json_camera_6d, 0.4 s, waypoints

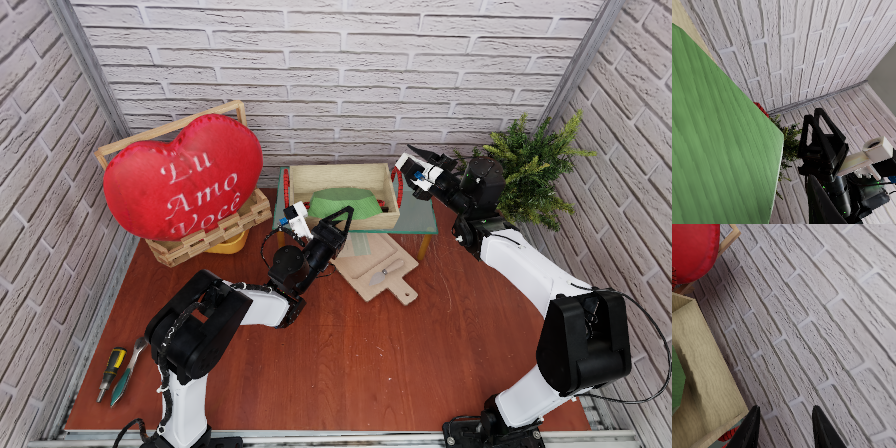R 154 -145 817, -61 -64 47, 52 -77 -36, 36. L 25 -19 831, 59 -75 28, 5 -32 -95, 37. Camera 883, 4 -63 -77
{"right": {"position": [0.154, -0.145, 0.817], "rotation": [-0.591, -0.024, -0.806, 0.523, -0.772, -0.361], "gripper": 0.036}, "left": {"position": [0.025, -0.019, 0.831], "rotation": [-0.803, -0.575, 0.156, 0.046, -0.321, -0.946], "gripper": 0.037}}

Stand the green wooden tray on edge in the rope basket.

{"right": {"position": [0.154, -0.145, 0.818], "rotation": [-0.589, -0.023, -0.808, 0.524, -0.771, -0.361], "gripper": 0.035}, "left": {"position": [0.024, -0.020, 0.841], "rotation": [-0.801, -0.573, 0.176, 0.052, -0.360, -0.932], "gripper": 0.038}}
